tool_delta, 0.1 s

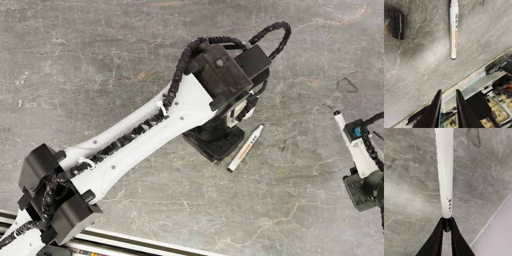R 336 669 3, 14 95 26, 90 -23 38, 13. L 45 650 35, 10 89 -45, 71 -38 -60, 24. Camera 748, 1 99 13, 100 -1 0

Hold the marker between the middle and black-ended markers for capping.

R493472509510493563487 L530519503511515499499
